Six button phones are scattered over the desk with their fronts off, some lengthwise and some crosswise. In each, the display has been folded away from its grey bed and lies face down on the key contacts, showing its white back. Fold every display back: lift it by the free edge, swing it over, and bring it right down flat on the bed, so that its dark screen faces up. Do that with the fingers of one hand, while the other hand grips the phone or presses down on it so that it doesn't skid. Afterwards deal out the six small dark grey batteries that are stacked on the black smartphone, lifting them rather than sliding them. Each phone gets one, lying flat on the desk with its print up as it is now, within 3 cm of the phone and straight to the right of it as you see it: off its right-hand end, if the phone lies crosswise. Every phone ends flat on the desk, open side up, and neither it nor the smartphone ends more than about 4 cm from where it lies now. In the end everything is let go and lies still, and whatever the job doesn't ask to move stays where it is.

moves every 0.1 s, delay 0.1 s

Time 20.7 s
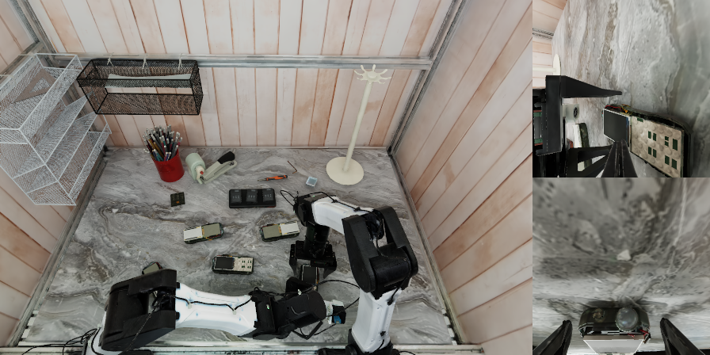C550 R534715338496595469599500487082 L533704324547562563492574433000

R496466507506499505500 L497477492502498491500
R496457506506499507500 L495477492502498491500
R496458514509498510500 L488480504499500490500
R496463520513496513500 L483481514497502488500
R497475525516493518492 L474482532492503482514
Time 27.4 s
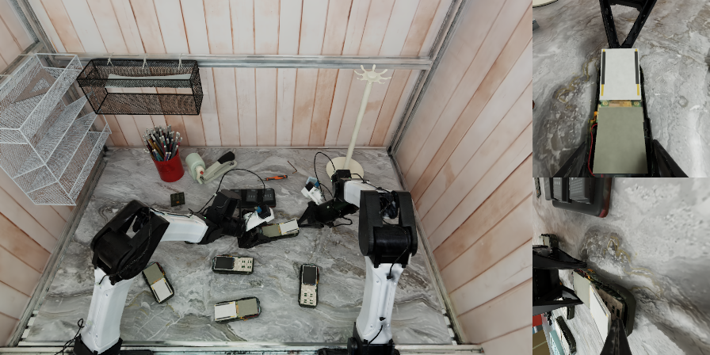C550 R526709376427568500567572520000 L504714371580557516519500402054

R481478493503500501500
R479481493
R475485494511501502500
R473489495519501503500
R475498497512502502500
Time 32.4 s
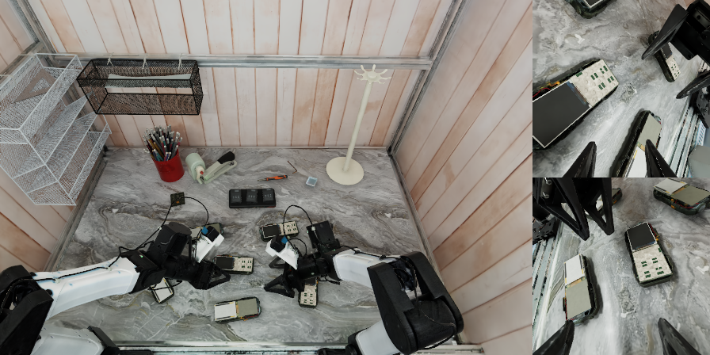C550 R502703329414551497514529595080 L473701329575566509560439448040

R471487462551476517500 L469509443459478494484
R479495476535484511500 L479509460465483497484
R485501486523489506500 L486508472470487499485
R490499501511497503500 L497504486480495500488
R493498505503501501500 L504502491489502500491
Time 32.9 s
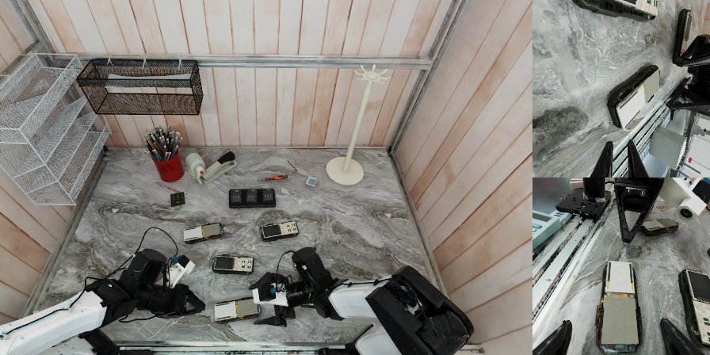C550 R493705313411544491483487598082 L461705311575567501567426495010

R495495507501502502500 L506499495494504499493
R496493506502502502500 L507494499498504498500
R497494504501502502500 L508490502500503496500
R498494503501502502500 L508489503501503496500
R498494503501501503500 L508489503501503496500
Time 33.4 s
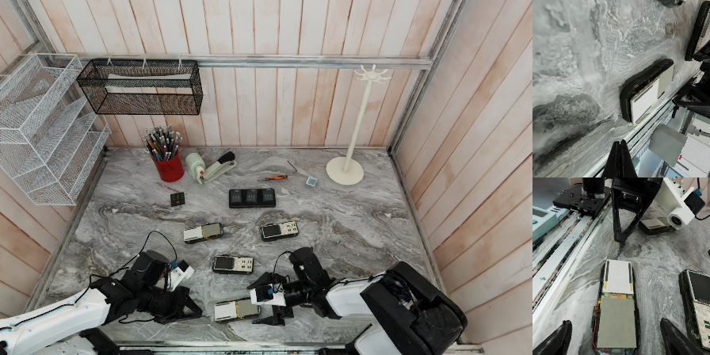C550 R492705314411545491483485598082 L460708309572569495569428502000

R498494503501501503500 L508489503501503496500
R498494502 L507491503501503496500
R499495501 L504495501501502498500
R499497500 L502498500
hold
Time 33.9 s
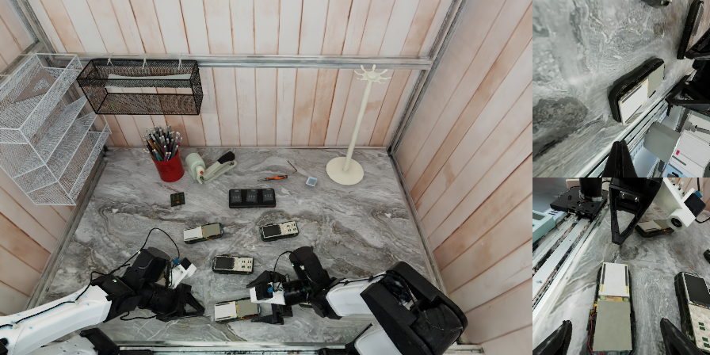C550 R492704315410543493485484598082 L462705310574567494567426500000

L501499501
R501501498 L501499502
R501501498
R501501498 L500499502
R501501498
R501501498
R501501498
hold
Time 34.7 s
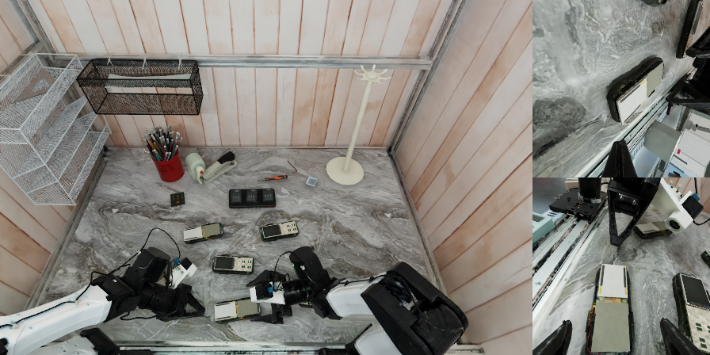C550 R492704315410543493485484598082 L462705310574567494567426499000

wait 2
R500505500498500498500 L501501501506499495500
R500510500496500497500 L503503501512498490500
R500517500493500494500 L503516498506498493500
R500523500490500492500 L503526497496498499500
R499522502491500493500 L509519505491498502500
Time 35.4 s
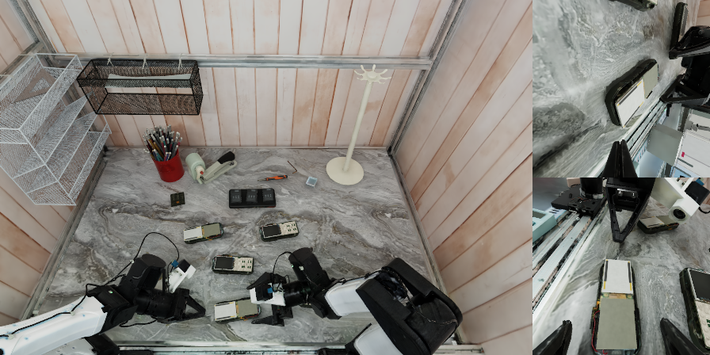C550 R492707314411545491484489598082 L463707310579562499562422493000

R498519504492500494500 L512513509490498503500
R498514503494500495492 L511505507493500502500
R498510504496500497492 L509502505496502502500
R498505503498500498492 L502506498496501502500
R498504503 L499507494496501502500
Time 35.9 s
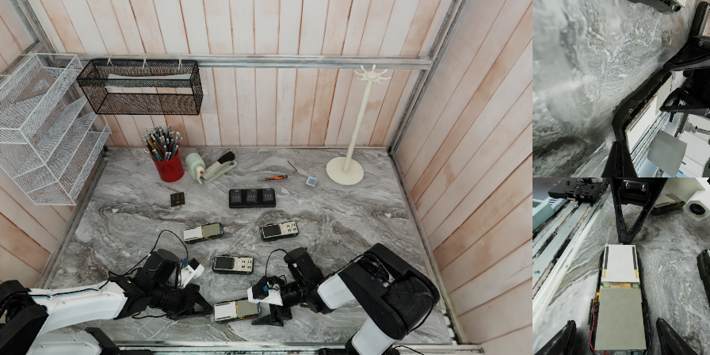C550 R492713314414550487484499599074 L466711312576565493565424500000

R498502503 L497506494497501502500
R498502503 L497505494497501501500
R498502503 L497506494497500501500
R498502503 L498505494496500502500
R499502502 L498505494497500502500
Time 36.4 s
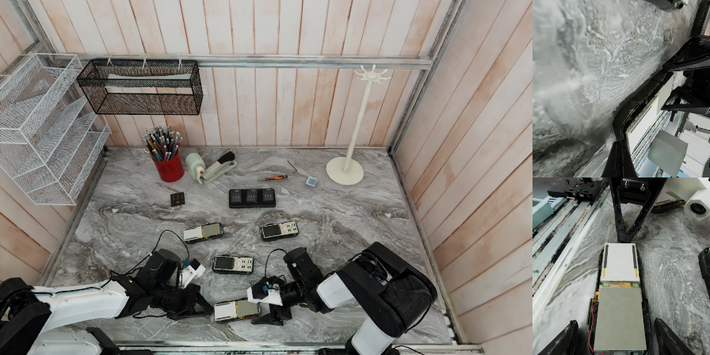C550 R492713314414550486484499599071 L466712312575565493565424499000

L497505495497500501500
L497504496
L497503497
L498502497
L499501498
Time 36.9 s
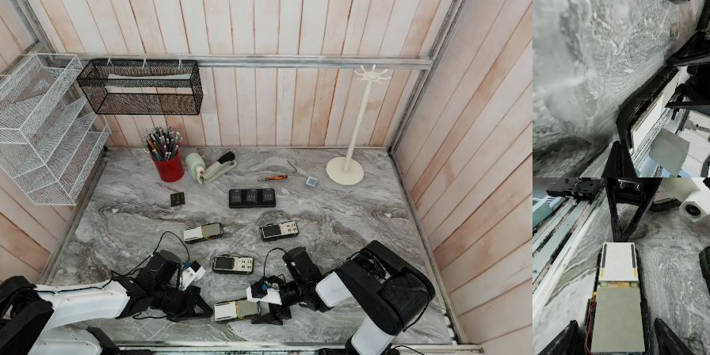C550 R492714314415551486484500599071 L466713311575566491566425500000

hold
hold
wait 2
R500500501500500500492 L503500501497499501500
R500500501500500500492 L506501501494498502500
R500500501500500500484 L508501502494498502500
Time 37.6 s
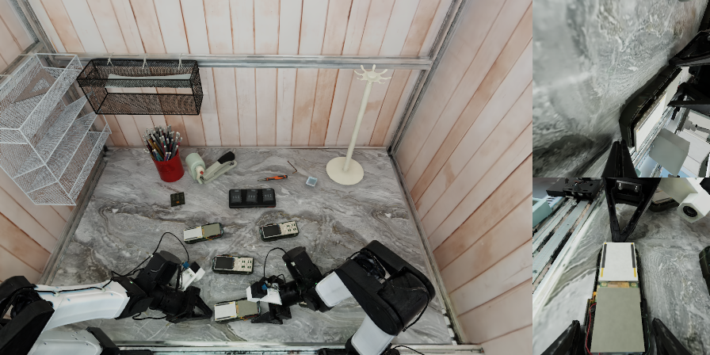C550 R492714314415551486484500599066 L466714310574566490567426503000

R500500500500500500484 L511498506495499501500
R500500500500500500486 L512496508
R500500500500500500490 L512496508498500500500
R500500500500500500492 L511488507501500498500
R500500500500500500492 L513479510505501496500
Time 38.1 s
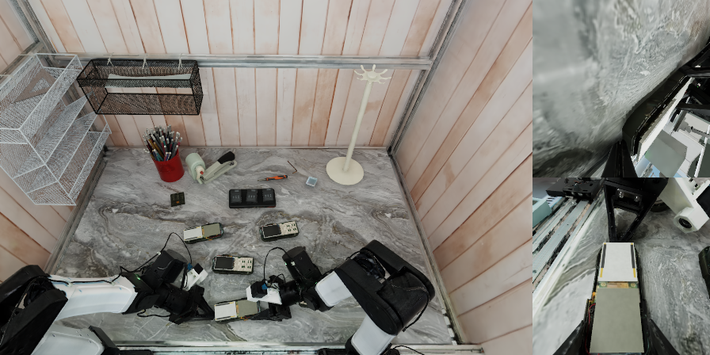C550 R492714314415551486484500599054 L467715310572568485569429510000

L514476510506501495500
L514474511506501494500
L515473515507500495500
L516473518508499496500
L520469518509500496500
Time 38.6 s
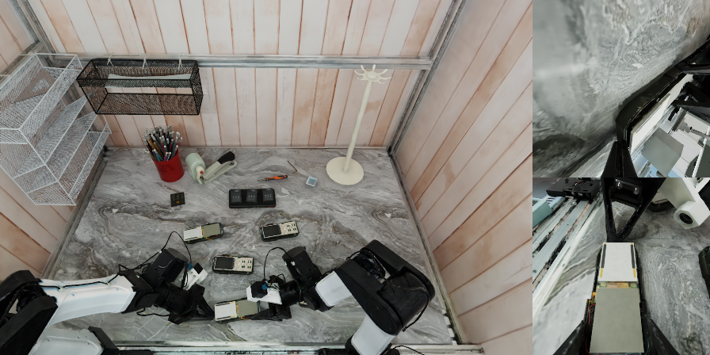C550 R492714314415550486484500599054 L468712309571569485570430511000

L522469517508499497500
L521482512504498503500
L520495509501497507500
L523495511509495501500
L525493513518493493500
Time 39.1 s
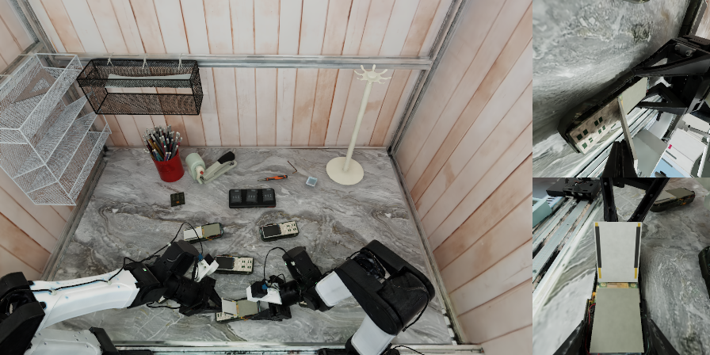C550 R492714314415550486484500599054 L476705311572568486569428506000

L528497513513495494500
L531501515504497497500
L532503517499498500500
L529504514498498502500
L521504510501500501500
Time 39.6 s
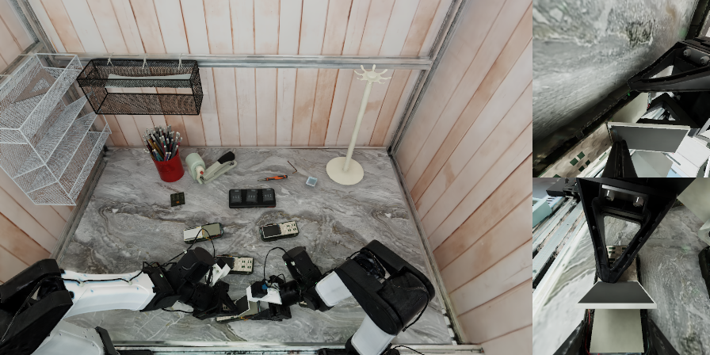C550 R492714314415551486484500599054 L484709311571570488571430506000

L514506509502501502500
L508507510503500502500
L504509508502500503500
L501496509504498501500
L499483512506497500500
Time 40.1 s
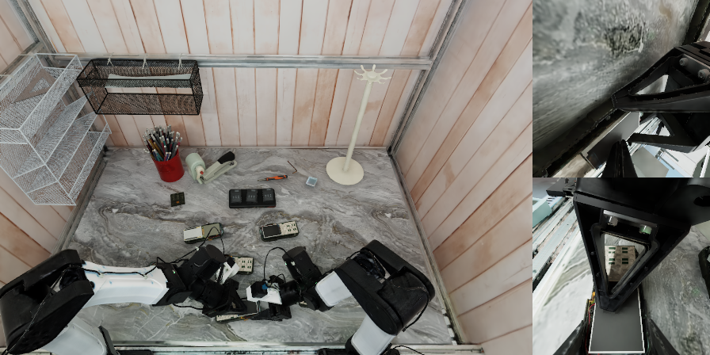C550 R492714314415551486484500599054 L489710312571569485571429506000

L486481507505497501500
L477479502504498502500
L469483500504498502500
L464492496502499503500
L477500496500501504500
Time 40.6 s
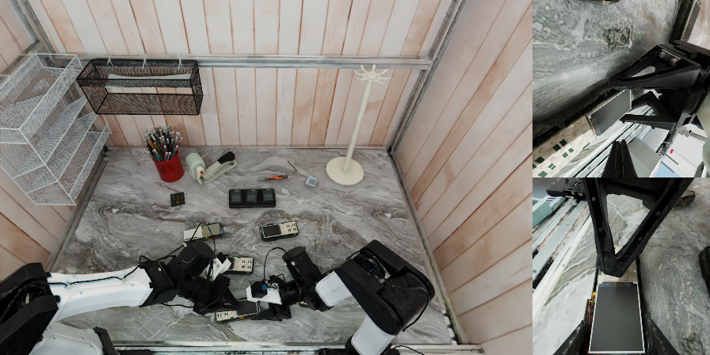C550 R492714314415551486484500599054 L483703312571569489570429506000

L494503498500503504500
L503503500500504503500
L505500502502503501500
L505495504503502499500
L505494504504502498500
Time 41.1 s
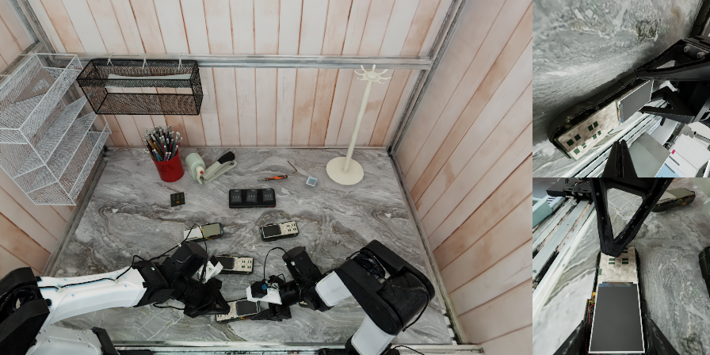C550 R492714314415551486484500599054 L478705311567573486574433508000

L505494505504502498500
L505494505503502498500
L505494505503501498500
L504495504
L502499502
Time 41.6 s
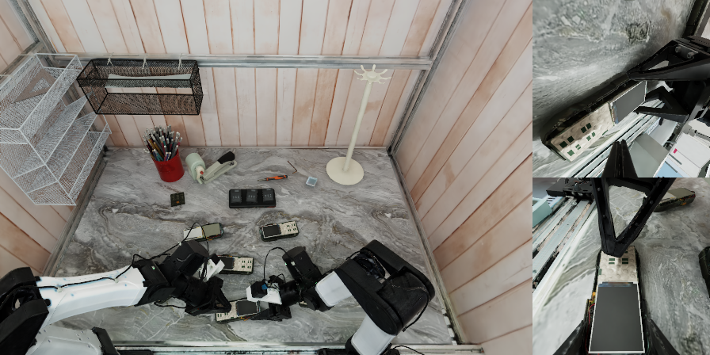C550 R492714314415551486484500599054 L479704311568572487573432506000

L501499501
hold
R500500500500500500529 L495497501
R500500500500500500529 L490495500502498499500
R499488502502500502519 L490493501504498497500
R498477503505500504500 L491492502505498495500
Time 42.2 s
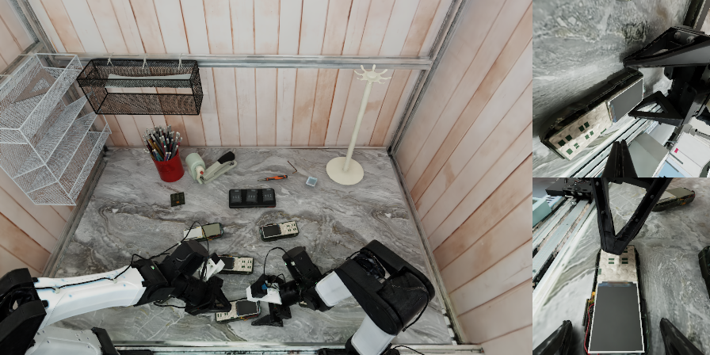C550 R492714314415551486484500599082 L479703312569571488572431504000

R496467500506499504500 L486499499502498498500
R495462497505498503500 L481502496
R487466496507499502500 L474497506501495503500
R479469498509500502500 L467494515503491506500
R462485497514502498492 L450495523498486515520
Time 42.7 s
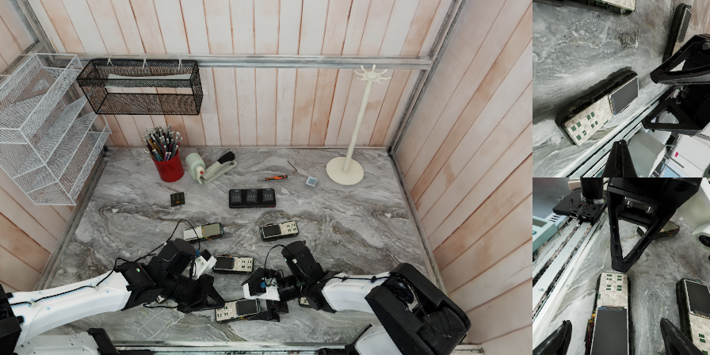C550 R488701314412546489481487597082 L474700314572570494570429503000

R449496501518504495492 L436497528494483521520
R433497506528505496484 L419504530487479529540
R424494514536507498484 L407514524481477534540
R420489519540508501484 L402519518478477535540
R419487521542509502484 L403518514478478534530
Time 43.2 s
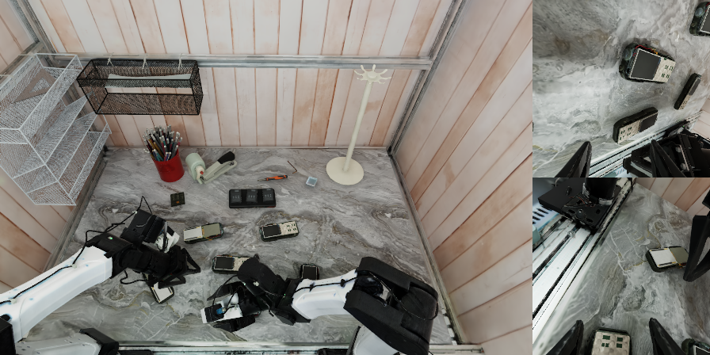C550 R464702308417555497472464589059 L450696332553585507580448530058

R432496521538509499484 L414516510481481530517
R444504520534508495484 L424516508484484527506
R463506518526506494484 L442518501485488521500
R476506515521505495484 L455517497486491517500
R491504517512506497484 L478512493489496509500
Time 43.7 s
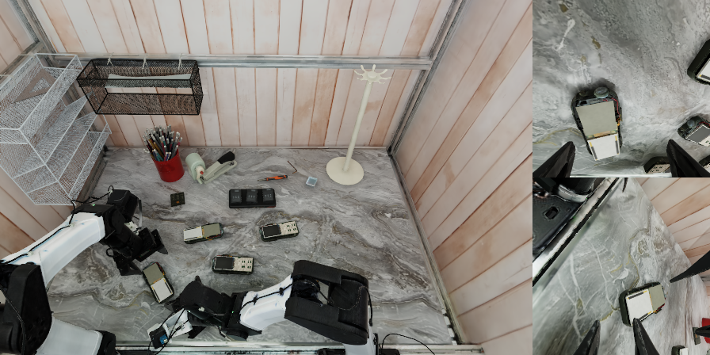C550 R439704310420556521471433569028 L422702342524597501580480556081

R498503519505507498485 L495507490492499503500
R500499517501506500488 L500503489494500501500
R499496513501505501491 L499502489494500501500
R499496510500504501494 L498502489494499501500
R499497508500503501500 L498502489495499501500
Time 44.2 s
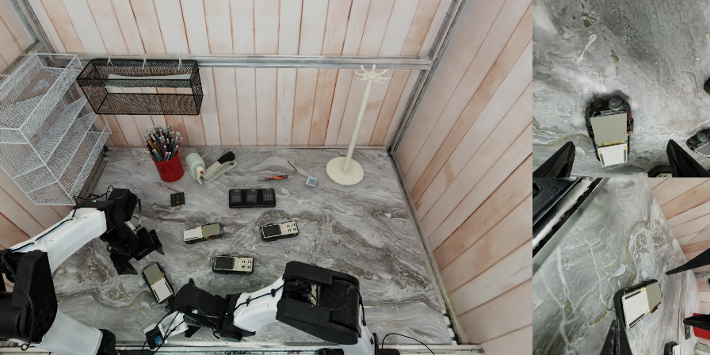C550 R438706313422557527471430565000 L420704343521598498580485558081

R498497507 L498502489495499501500
R498496507500503502500 L498502489495499501500
R498497506 L498502490495499501500
R499498504 L498502492496499501500
R499499502 L498502495
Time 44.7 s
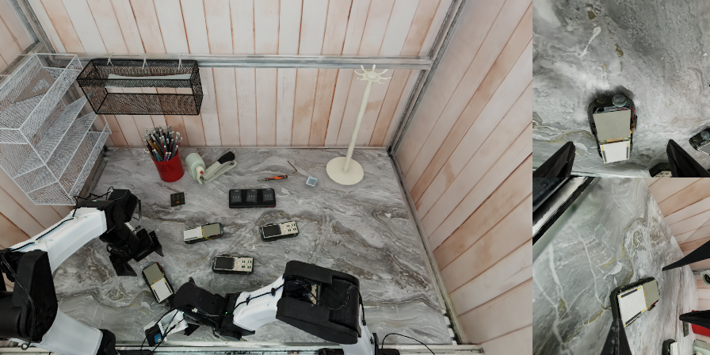C550 R438706314423557529473430566000 L420704341521598495580486559081

R499498501 L498502497
R499498501 L499501498
R499498501 L499501499
R499498500
R499498500
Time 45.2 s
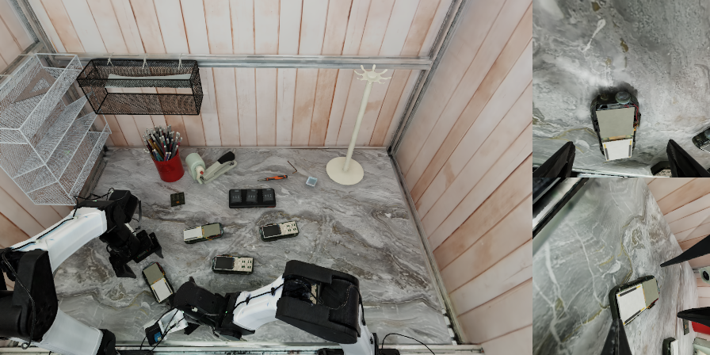C550 R438705314423556529474430566000 L420704340521598493580487559081

hold
hold
hold
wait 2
R499504502501499498500 L500505499498500501500
R499507504502499497500 L499510499495500501500
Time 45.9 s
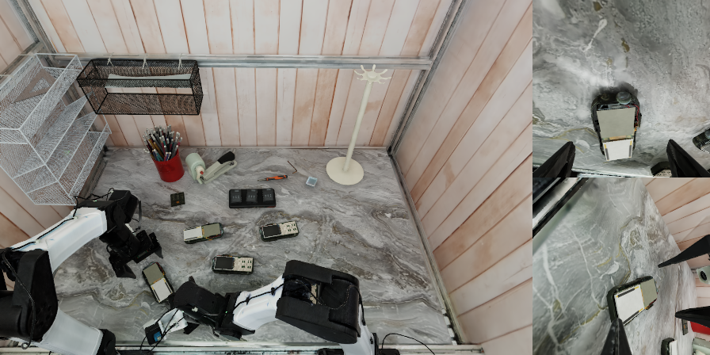C550 R438705315422556530474429566000 L419704340520598493580488559081

R498513506502499495500 L499517500491500501500
R498518506502499494500 L500521501489500500500
R497519506502499493500 L500518504491500500500
R498519505502498493500 L500513507493500500500
R500516504500500494500 L501507508496501500492
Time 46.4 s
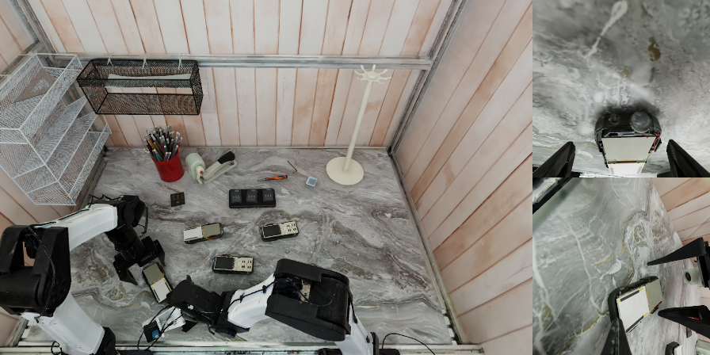C550 R436709317424558530472430565000 L419713338519596478580498561081

R501513503498501496500 L501504507497501500492
R502510501498501496500 L501501505499501500491
R503508500498501497500 L500498504
R503506500499501497500 L500497504
R504506500499500497500 L500497504
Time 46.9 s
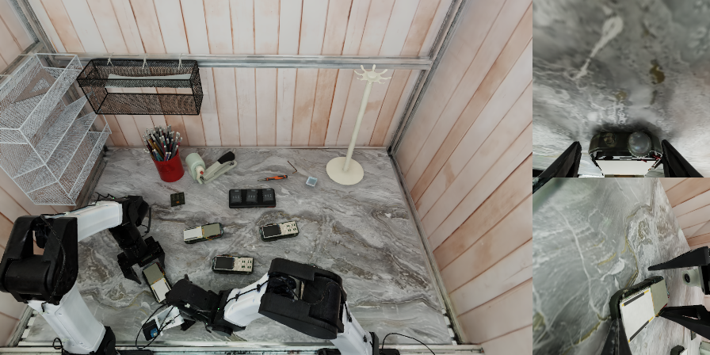C550 R435711318425559531472430566000 L419715339519595474580501561070

R504506500499500497500 L500497504
R504506499499500497500 L500497504
R503506499 L500497503
R502504499 L500498501
R501503499
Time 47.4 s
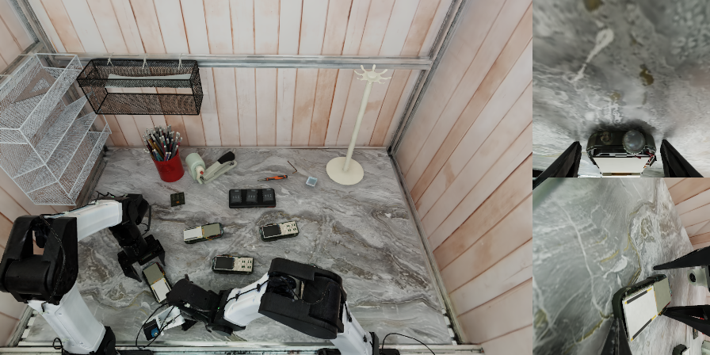C550 R435713318426561530471431566000 L419714340519595475580500561070

hold
hold
hold
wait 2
R498500503501499499500 L500500500500500500492
R497500505503499499500 L500500500500500500492
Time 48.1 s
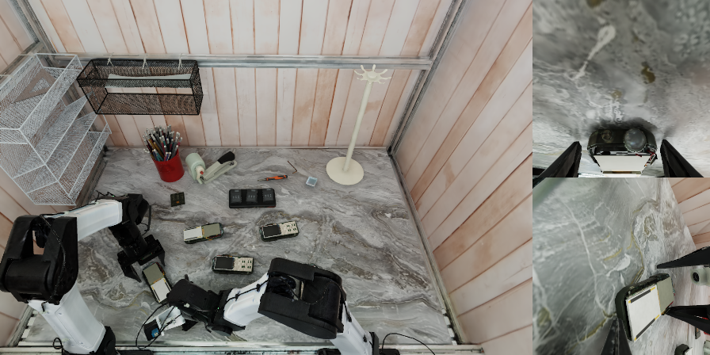C550 R436713318427561530470432567000 L419714340519595475580501561068

R496501506503499499500 L500500500500500500484
R496502507503499498500 L500500500500500500484
R496502507503499498500 L500500500500500500486
R496500508 L501500500500500499489
R495484508503500502500 L501501499500499499492
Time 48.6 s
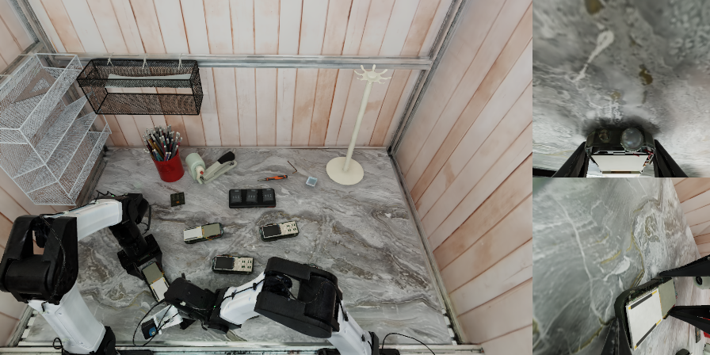C550 R434714319428562530469432566000 L419714340518595475580501560054

R494468509504500505500 L501501498500499499492
R494465510504500506500 L501501498
R493462510504500506500 L501501498
R491458508503499507500 L501501498
R489456505502498508500 L501501498
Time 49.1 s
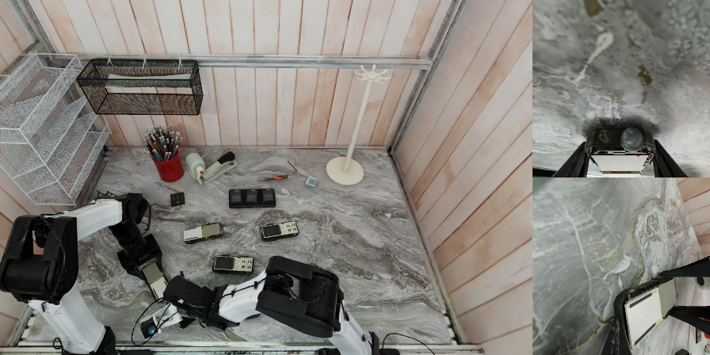C550 R434713319429565529466433566000 L419714340518595475580501560054

R488453507503498508500 L501501498
R488452509503499508500
R490471511502499503500
R493492511501498499500
R489496515501496502500
